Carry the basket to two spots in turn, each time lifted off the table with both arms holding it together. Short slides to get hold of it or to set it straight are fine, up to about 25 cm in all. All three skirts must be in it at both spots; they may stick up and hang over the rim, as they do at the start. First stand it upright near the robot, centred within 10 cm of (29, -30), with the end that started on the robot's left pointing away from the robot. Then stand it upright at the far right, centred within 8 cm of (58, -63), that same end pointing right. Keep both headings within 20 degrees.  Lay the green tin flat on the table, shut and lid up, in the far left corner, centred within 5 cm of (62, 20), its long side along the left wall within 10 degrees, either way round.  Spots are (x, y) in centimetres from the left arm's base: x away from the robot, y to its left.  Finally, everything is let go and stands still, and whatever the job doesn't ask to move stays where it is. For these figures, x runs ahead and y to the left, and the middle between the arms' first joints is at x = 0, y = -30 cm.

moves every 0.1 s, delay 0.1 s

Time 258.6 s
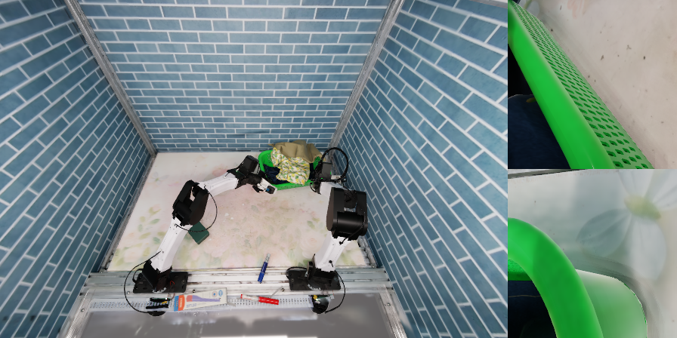C550 R594700403533568566514566426014 L531701392582555514462572442016

R507512497500503496490 L506520484495507498490
R507512497500503496490 L505519484495507498490
R507512496499503496490 L505519484495507498490
R506512496499503497490 L505519484495507498490
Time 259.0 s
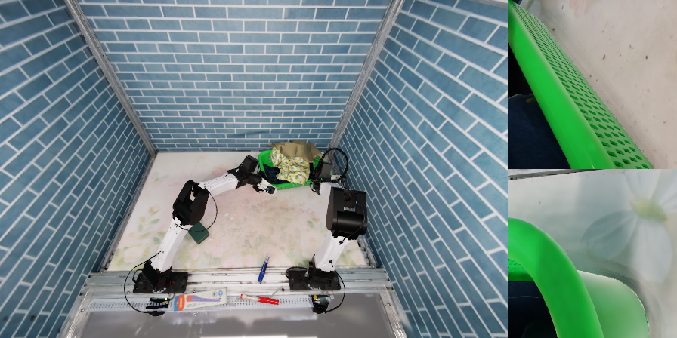C550 R594700404533566567515567427014 L531701392582555514462572442016

R506512495499504497490 L505519483495507498490
R506512495499504497490 L505519483495507499490
R506512495499504497490 L505519483495507499490
R506512495499504497490 L505519484495507499490
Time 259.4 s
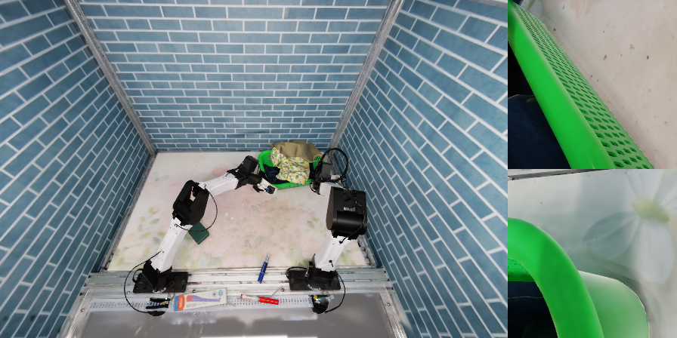C550 R594700404533566567515567427014 L531701392583555514462572442016

R506512495498504497490 L504519484495507499490
R503506497499502499490 L502510492497504499490
R500500500500500500490 L500500500500500500490
R500500500500500500540 L501500499500500500540
R500501500500500500540 L501501498500500500540
R501501500500500499538 L501501498500501500537
R502500499500500499510 L502501497499501500509
R502500499500500498505 L502499497
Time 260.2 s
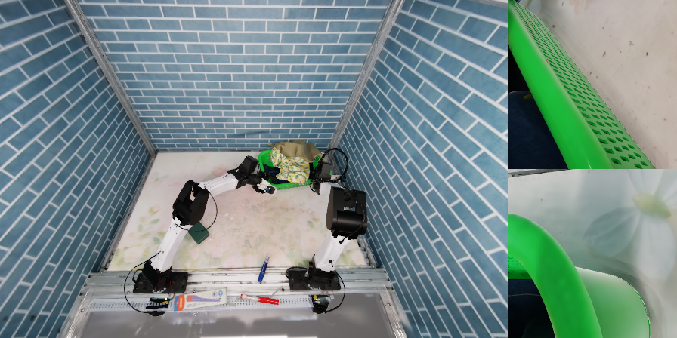C550 R593700404532566568514567427061 L531701392582555515462572442062

R502499499 L502499497
R502499499 L502499497
R502500499 L502499497
R499491493 L494491497
R496482487 L487483497
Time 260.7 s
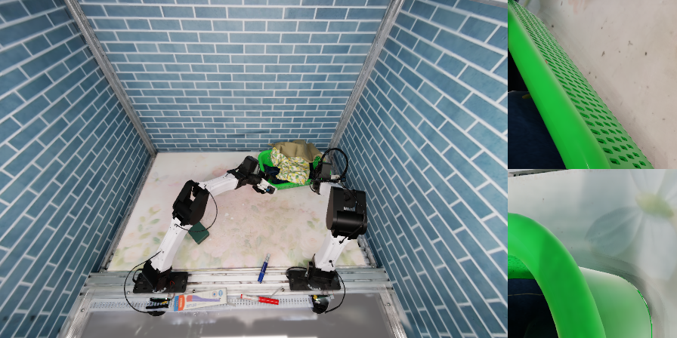C550 R593700404532566568515567428061 L530702392582556514462571441062

R491467475 L472469494
R486453464 L458452493499500499500
R489452458 L460443493497496498500
R492462455 L469445493495492498500
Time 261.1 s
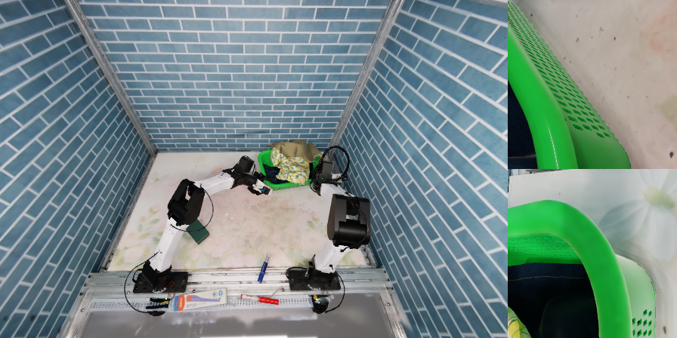C550 R590687398531563571517570430061 L520697391580559514461568438062

R496480456495503500500 L479461489492492499500
R497490454493503501494 L482481487486488502505
R498492454494502501494 L482490487482484504505
R499492457495502501495 L482490487481481505505
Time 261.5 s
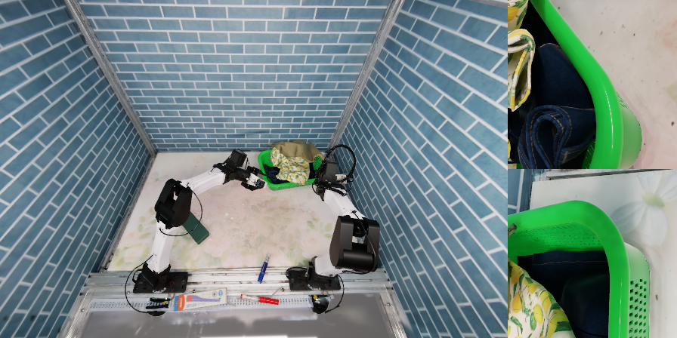C550 R588679387532564570517569430056 L515691389578561515466561428067

R501493463497502500500 L482485488482479504500
R501499475497501501500 L481482489483478504500
R501505483496501501500 L480483489483477504500
R502506489496501501500 L480485488483477504505
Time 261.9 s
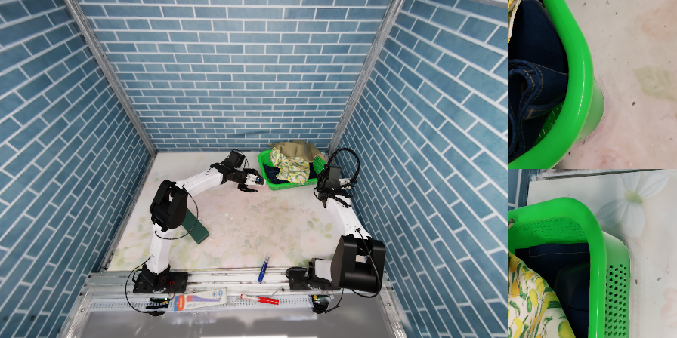C550 R588676380532564570516569429055 L509691386570569518479544413069

R501504491497501500500 L479487487483476505505
R501503492 L479487486484476505505
R501503493 L478486486485475505500
R501502493 L477486485486475504505
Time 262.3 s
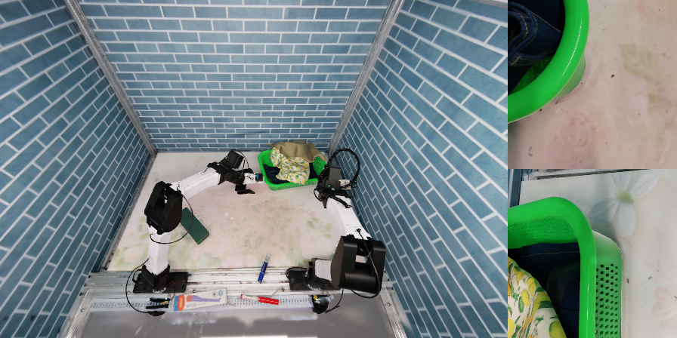C550 R588677379532565568516568428055 L504691383562576520497528404076

R501500495 L476486485486475504500
R501498497 L475486485487474504500
R502498499 L475486485487474505500
L474487484488473505505
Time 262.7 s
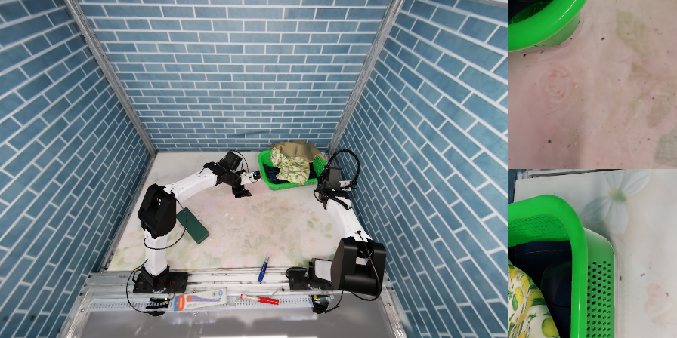C550 R587677378532566568516567427055 L497690379552582521518514403079

L473487483489473505505
L471488482489473505505
L471487483490472505500
L471487483491472505500
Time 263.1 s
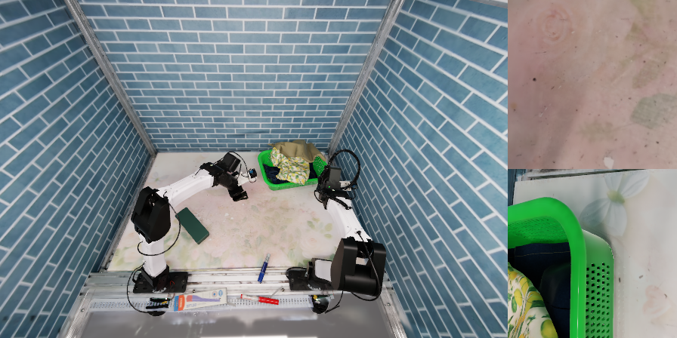C550 R588677378533566568516567427055 L490689374542588522541504409086

L470488482492472505500
L469488482493471505506
L468488482493471505506
L468489482494471505505
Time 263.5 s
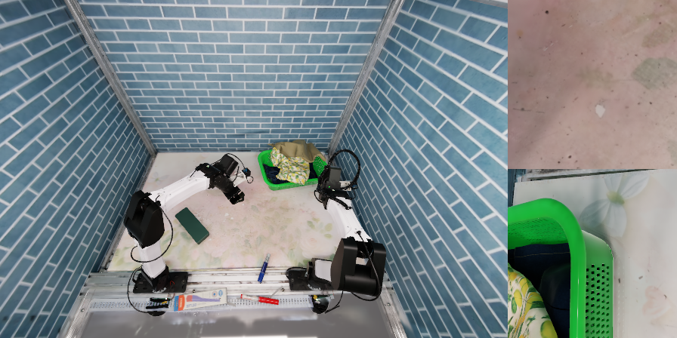C550 R588677378533566568516567427055 L483688369531592523563498422091

L468491481495471506500
L469495481496470506500
L470498481497470506500
L471501482499469506500
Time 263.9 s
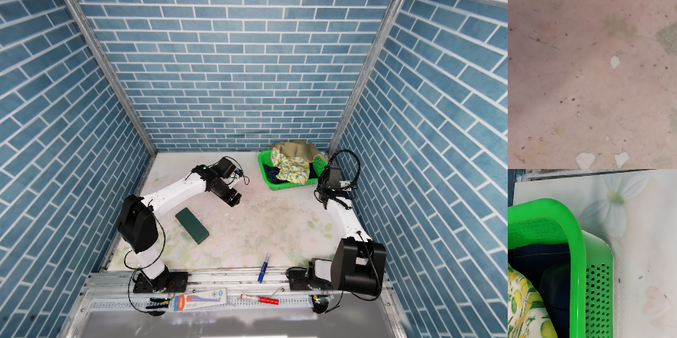C550 R588677378533566568516567427055 L476688363520595523581497441093

L471502483500469506500
L471501484502469506500
L470500485503469506500
L469499486504469506500
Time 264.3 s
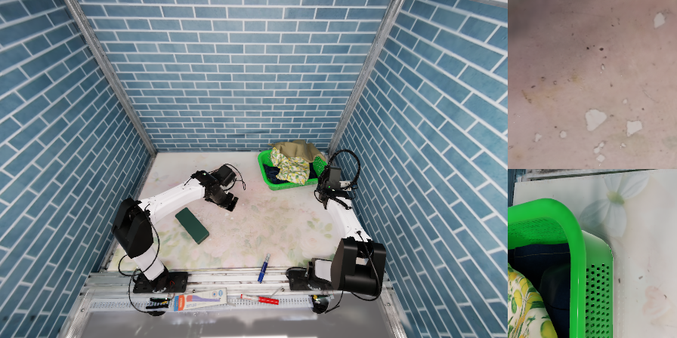C550 R588677378533566568516567427055 L468692357506597523595502468093

L468499486505469506500
L467499486507469507500
L467498486508469507500
L466497486510469507500
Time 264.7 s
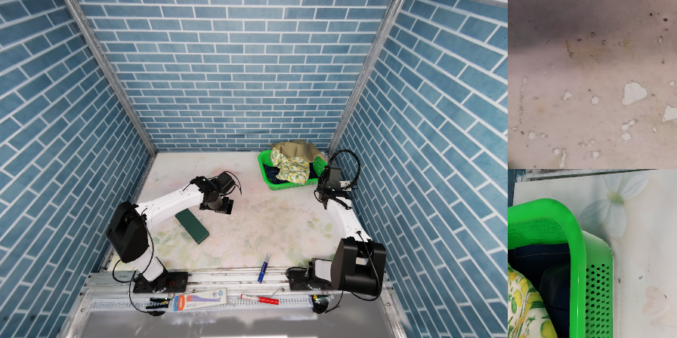C550 R588677378533566568516567427055 L462695353494597524599508492093

L465496487511470506500
L464496487513470506500
L464495488514470506500
L465494489515471507500
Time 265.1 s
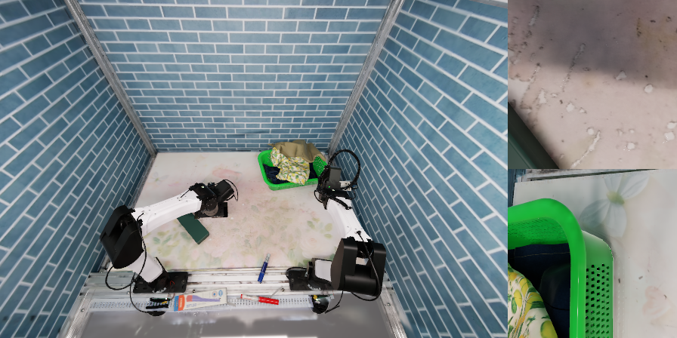C550 R588677378533566568516567427055 L454697348482594529597512523093

L464493489516471507500
L463493489517472506500
L463492489518473506500
L470490494515480505500
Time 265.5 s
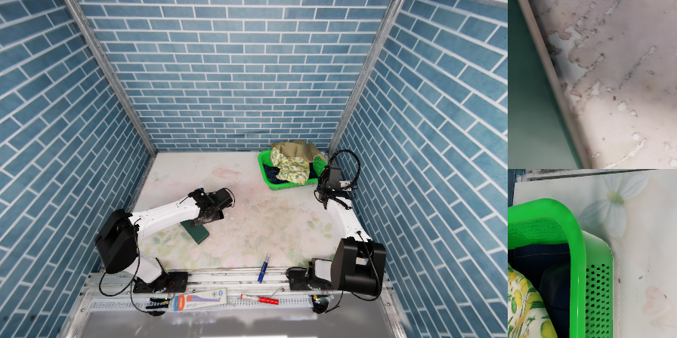C550 R588677378533566568516567427055 L446698344470590533587512547093

L473490495515482505500
L474490496514484505500
L474491494514485505500
L478490496511489505500
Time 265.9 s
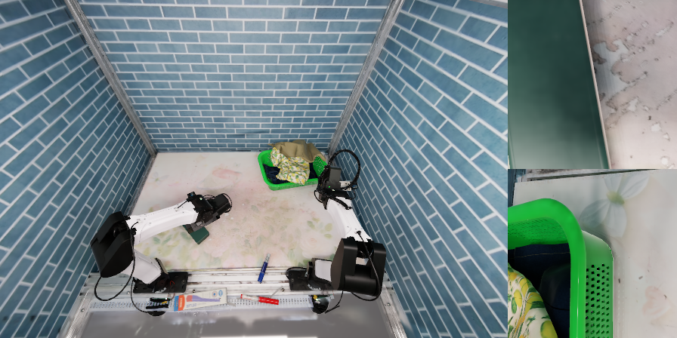C550 R588677378533566568516567427055 L442698343465586536580508559093

L480489496510491505500
L480489496510492505500
L479490495510492505500
L480490496509493505500
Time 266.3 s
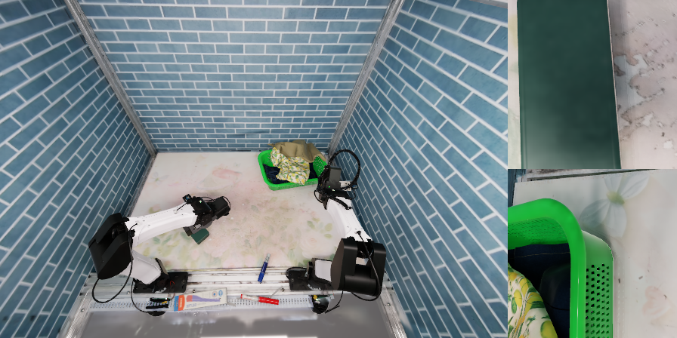C550 R588677378533566568516567427055 L440698342461584538574504567093

L481490496509493505500
L481490496509494505500
L482490496508495506500
L484490498506497505500
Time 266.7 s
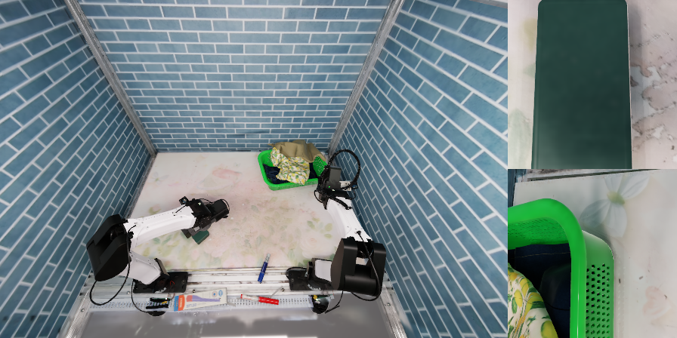C550 R588677378533566568516567427055 L438698341459582540571501571093

L486490499505498505500
L487491498504499505500
L487491498504500505500
L487491498503500506500
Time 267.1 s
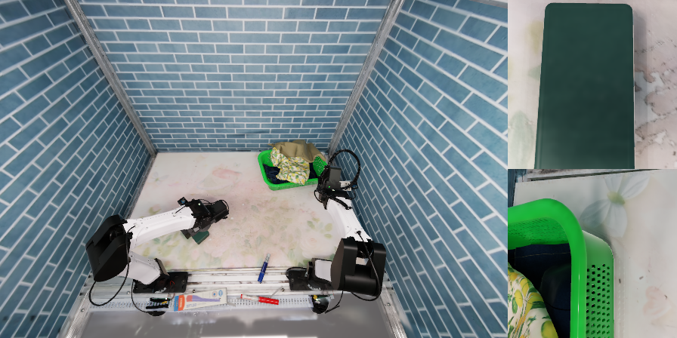C550 R588677378533566568516567427055 L437697341458581541570500572093

L490492499503500505500
L494495500502500504500
L497497500
L498499500
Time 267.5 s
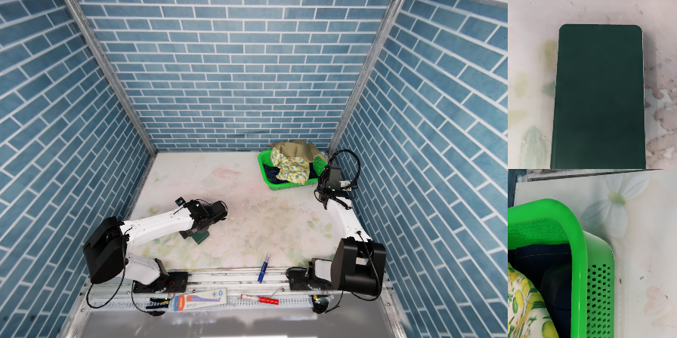C550 R588677378533566568516567427055 L435695341454578543570501572093

L500500499
L500500499
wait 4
L500511503
L499520507
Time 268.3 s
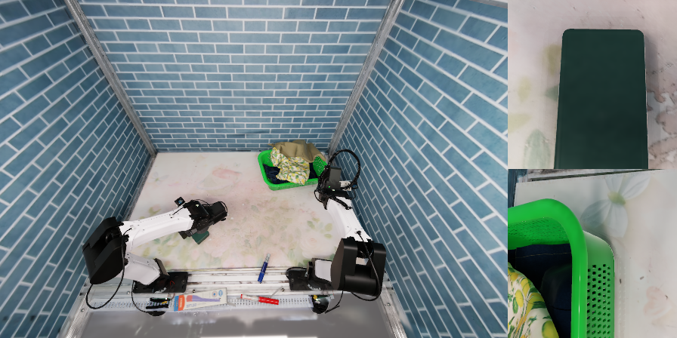C550 R588677378533566568516567427055 L434695340454578543570502572093

L497532511499501499500
L498536515
L499535516
L502529516502503497500
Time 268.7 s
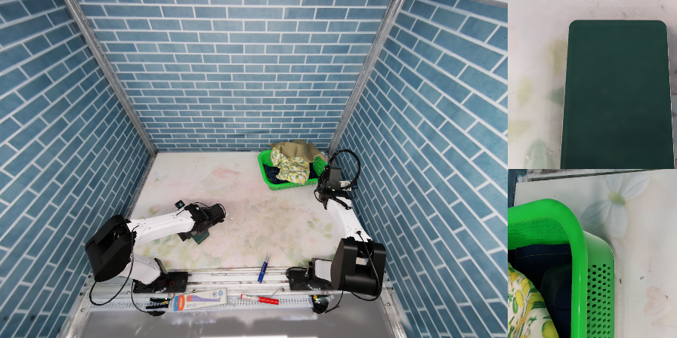C550 R588677378533566568516567427055 L431705341452578541569505572093

L503524515502503497500
L502520513502503497500
L502517512502502498500
L502514510501502498500
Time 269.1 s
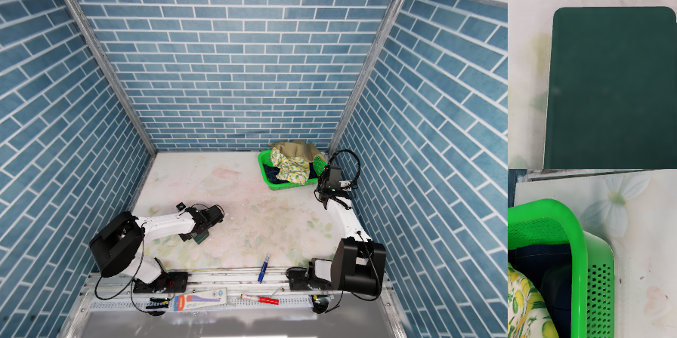C550 R588677378533566568516567427055 L430712343454578543571503571093

L502512509
L501512508
L500512507
L499512506
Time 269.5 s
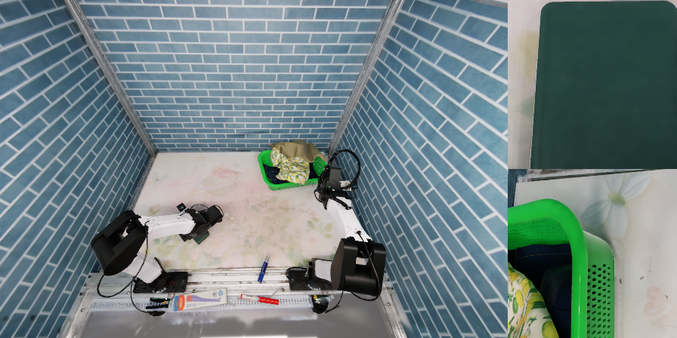C550 R588677378533566568516567427055 L429714344455578543571502570093

L500510506
L501508506
L502506505
L502505504
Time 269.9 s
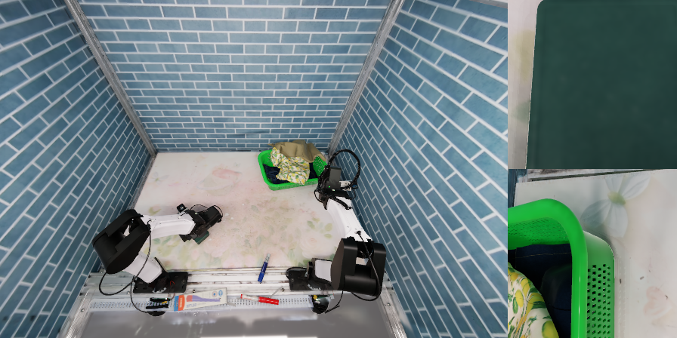C550 R588677378533566568516567427055 L429716345455578544571502570093

L501504504
L501504503
L501504503
L501504502
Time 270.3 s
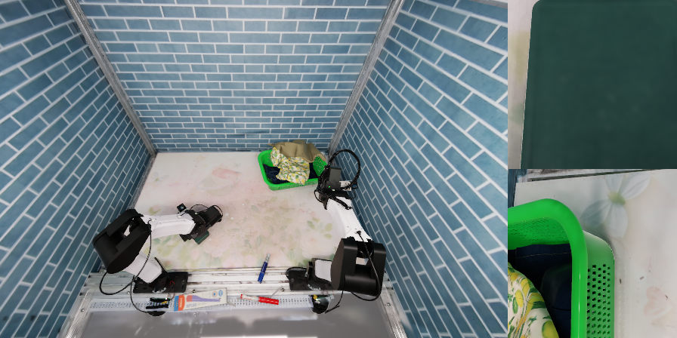C550 R588677378533566568516567427055 L429716345455578544572502570093

L501503502
L501502501
hold
hold
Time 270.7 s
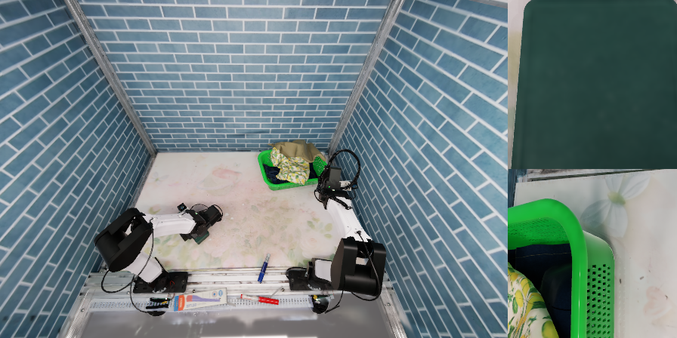C550 R588677378533566568516567427055 L429717346456578544572501570093

hold
hold
L500501499500500500460
L500500499500500500460
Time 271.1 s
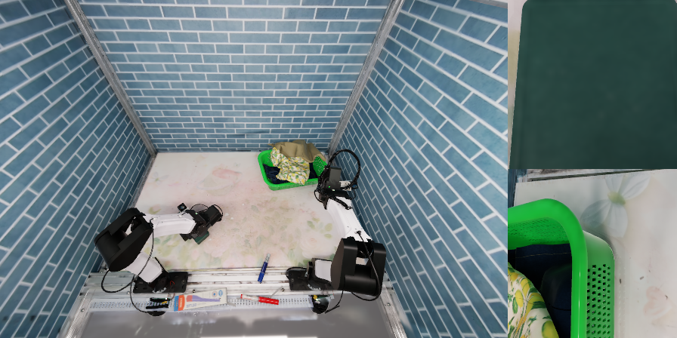C550 R588677378533566568516567427055 L429717346456578544572502570075

L500500500500500500460
L501500500500500500460
L501500500500500500460
L501500500500500500460
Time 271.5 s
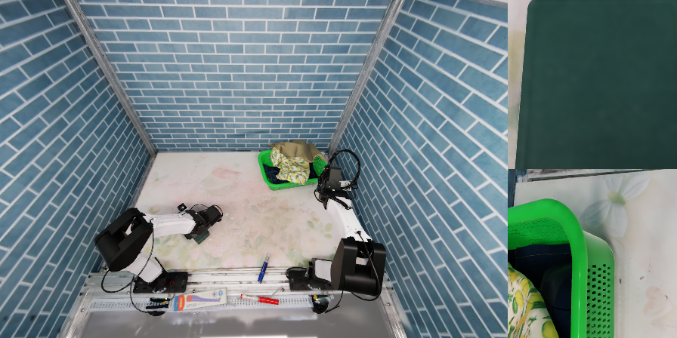C550 R588677378533566568516567427055 L429717346456578544572502570068

L500491500
L500483501
L493474510500502500490
L488464520501504499490
L481465532503507500490
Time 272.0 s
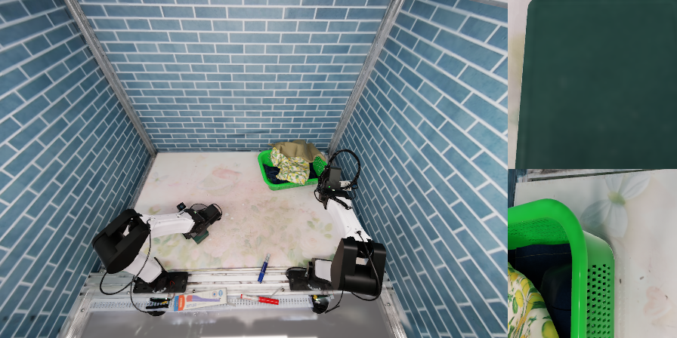C550 R588677378533566568516567427055 L427713347456579542572502570068

L479471538502511501490
L480478540502513501490
L482483545503514501490
L485483549505515499490
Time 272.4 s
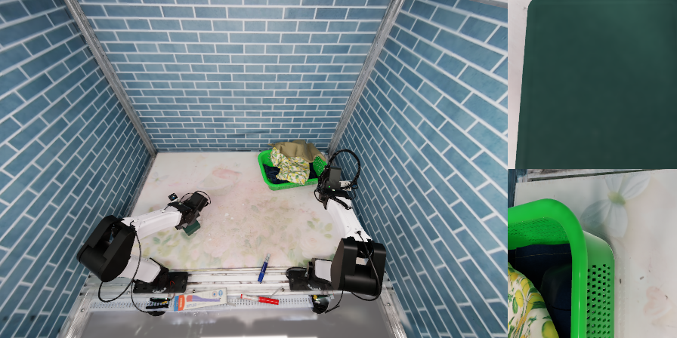C550 R588677378533566568516567427055 L417710355458581541575506566068

L485483553507516499490
L492483546507513499490
L493483548508514499490
L491483551508514499490
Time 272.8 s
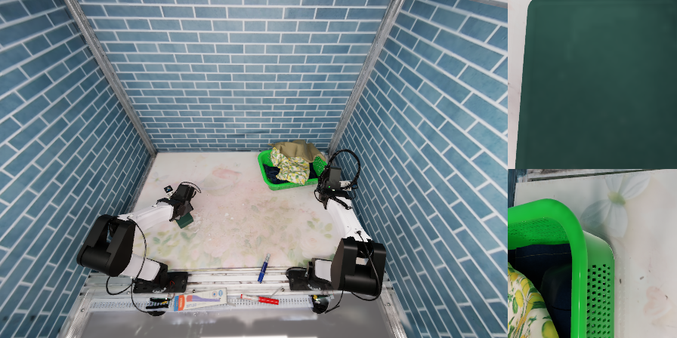C550 R588677378533566568516567427055 L411710364463582544582506557068

L483482556509513499490
L488481548509511500490
L489479549510512500490
L488479552510512499490
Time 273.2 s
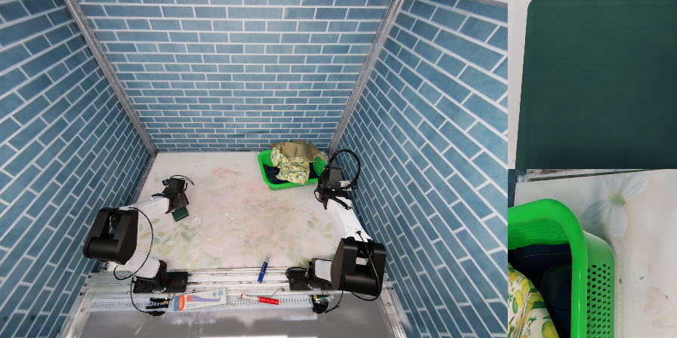C550 R588677378533566568516567427055 L405711373468583545586506550068

L481479557510512499490
L485479549511510500490
L487478549511511500490
L486478551511512500490
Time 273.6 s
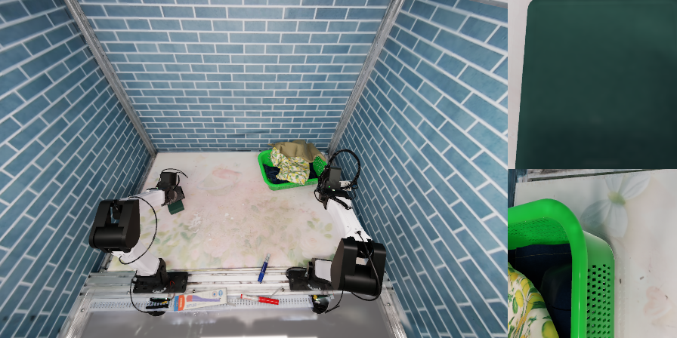C550 R588677378533566568516567427055 L399711382473584547590505544068

L479477558511512500490
L483476549511510501490
L484476549511511501490
L484477550510512501490
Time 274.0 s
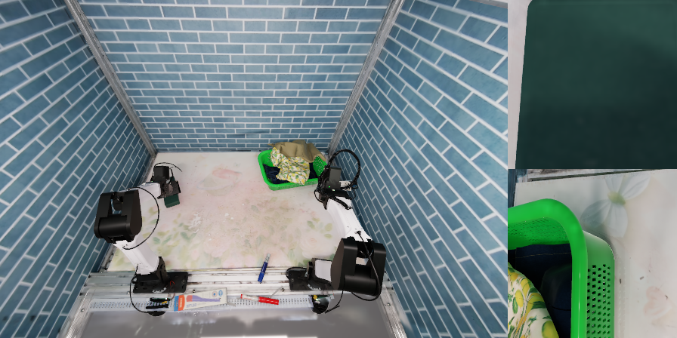C550 R588677378533566568516567427055 L392711394478584550594503535068

L478478556510512500490
L482478545509510501490
L483479542509511501490
L483480543508512501490
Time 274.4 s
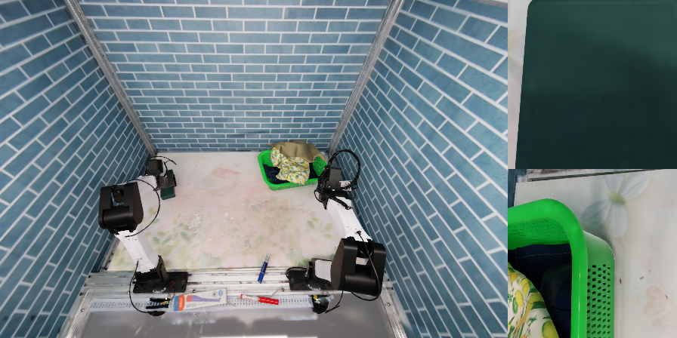C550 R588677378533566568516567427055 L385711403482583553596502529068

L478480551508512500490
L481480542508510501490
L482479540508510501490
L483480541507511501490
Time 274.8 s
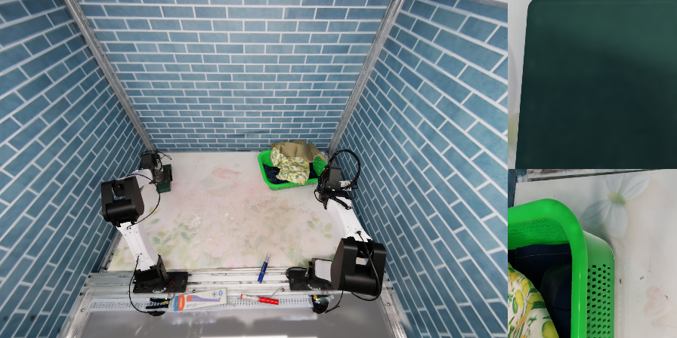C550 R588677378533566568516567427055 L378711413487583555598501522068

L479480549507513501490
L482481540508510501490
L482484536507510500490
L483487536506511500490
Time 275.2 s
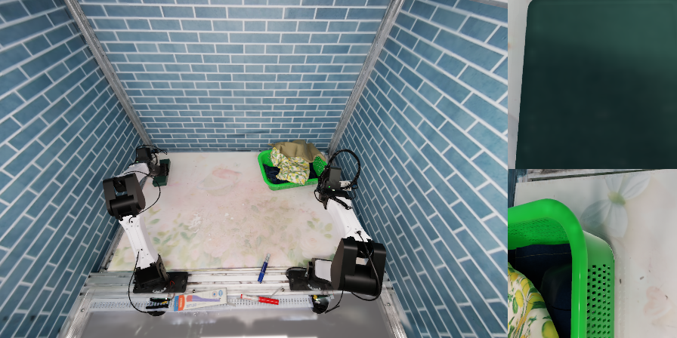C550 R588677378533566568516567427055 L372711423491582556599501514068

L481487543507512500490
L486486533507509501490
L491491524506508500490
L495494520506507500490
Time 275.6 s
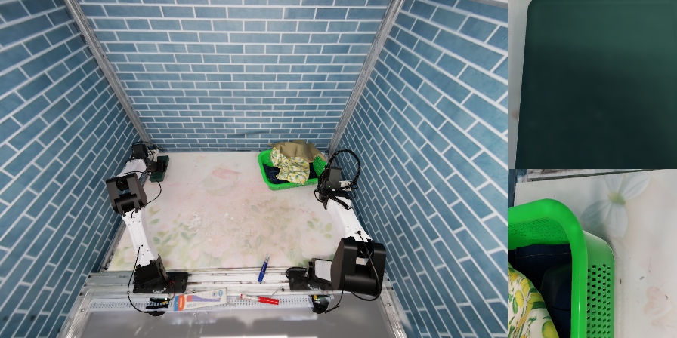C550 R588677378533566568516567427055 L366714432496583556600500508068

L495495523507507500490
L494494522507506501490
L495492518507505501490
L497494513506504500490
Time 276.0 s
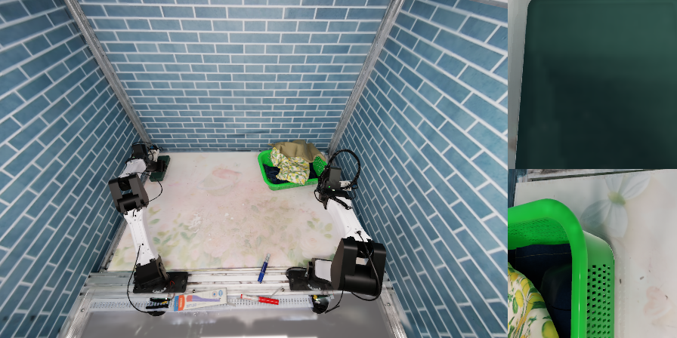C550 R588677378533566568516567427055 L364716436498582558600500503068

L499496510505503500490
L499499510505502500490
L500502510505502500490
L500504510505502500490
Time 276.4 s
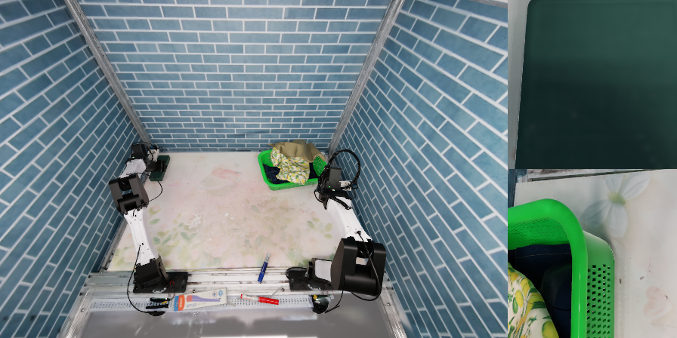C550 R588677378533566568516567427055 L364716436498581559600501502068

L500504508504502499490
L501504507504502499490
L501503506503501499490
L501503505503501499490
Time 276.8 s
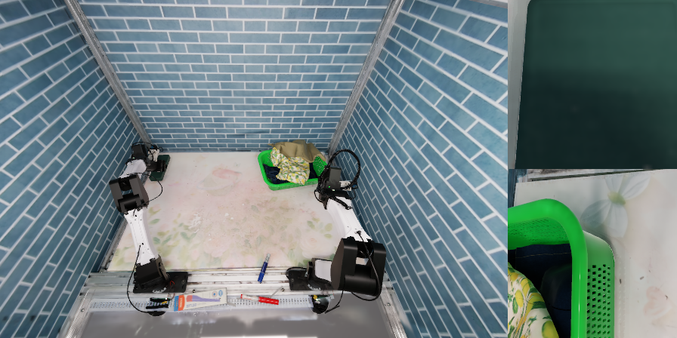C550 R588677378533566568516567427055 L364717437498580560600501502068

L501503505503501499490
L501503505503501499490
L501502504
L501502503
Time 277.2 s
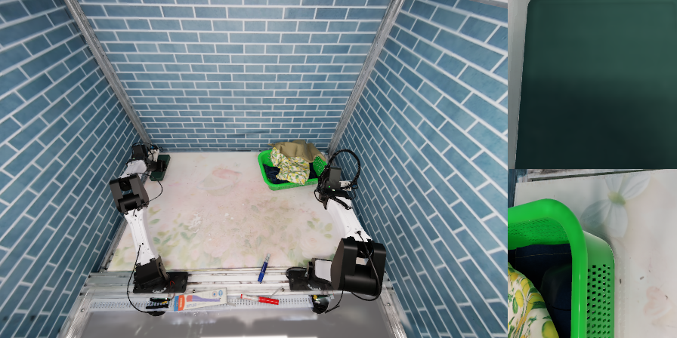C550 R588677378533566568516567427055 L364717438498579561600501502068

hold
hold
hold
L501501501500501499521
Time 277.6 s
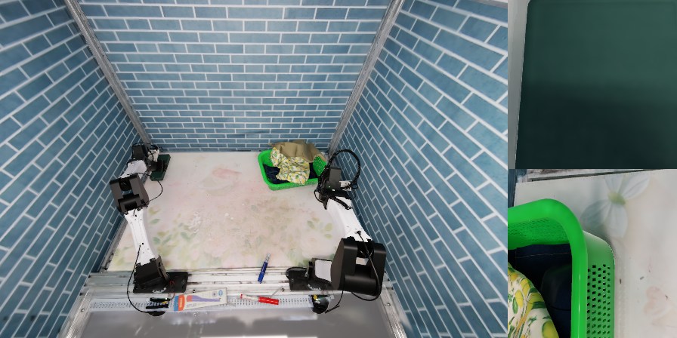C550 R588677378533566568516567427055 L364717438498579562600501501068

L501501501500501499521
L501501501500501499519
L499495501
L498492501
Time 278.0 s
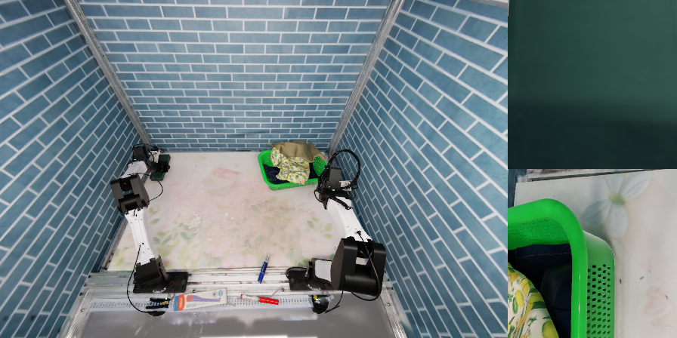C550 R588677378533566568516567427055 L365719438501579561600499500088

L497493501
L497483495
L497473490
L497457478
L498440468
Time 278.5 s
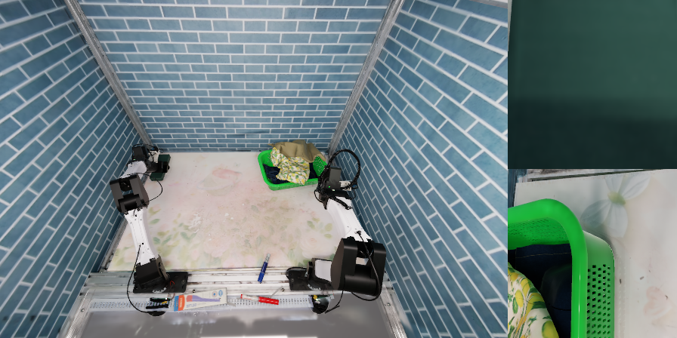C550 R588677378533566568516567427055 L364719435501581559600498501088

L498427461503500502500
L498422460505500503500
L501435460504501503500
L503450462502502502500
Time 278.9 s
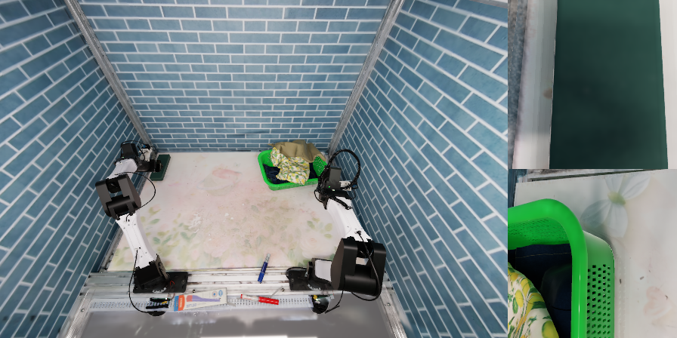C550 R588677378533566568516567427055 L363699423499579561600499503088

L505468467
L506477472
L505483481
L505485489
